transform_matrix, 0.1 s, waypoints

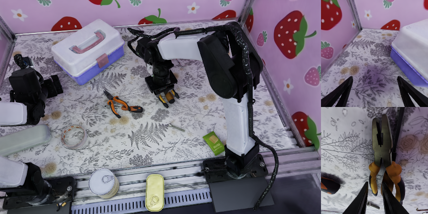R 311 -104 33, 1 0 -100, 31 -95 1, 30. L 380 336 84, 84 26 -47, 26 -96 -7, 92. Camera -132 -45 697, 50 -6 -86, -12 -99 0
right matrix: 0.952 0.305 0.010 0.311 0.305 -0.952 -0.003 -0.104 0.009 0.006 -1.000 0.033; gripper: 0.030
left matrix: 0.473 0.259 0.842 0.380 0.059 -0.963 0.263 0.336 0.879 -0.075 -0.471 0.084; gripper: 0.092

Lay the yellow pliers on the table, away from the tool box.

right matrix: 0.957 0.289 -0.008 0.311 0.289 -0.957 -0.005 -0.101 -0.009 0.003 -1.000 0.014
left matrix: 0.473 0.260 0.842 0.380 0.059 -0.963 0.264 0.336 0.879 -0.075 -0.471 0.084
